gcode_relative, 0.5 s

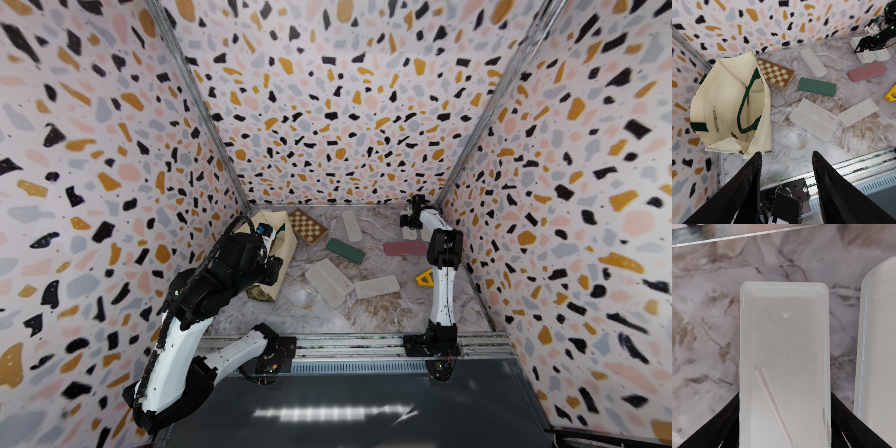R 581 -354 15, 41 -6 -91, -14 -99 0, 69. L 164 241 364, 69 -18 -70, -25 -97 -1, 49. Camera -131 66 885, 64 -2 -77, -1 -100 1

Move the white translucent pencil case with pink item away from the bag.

T1 G91 G1 X0.1 Y0.6 Z0.0 A-0.2 B0.0 C0.2 S90.7
T2 G91 G1 X0.0 Y0.0 Z0.0 A0.0 B0.0 C0.0 S49.7
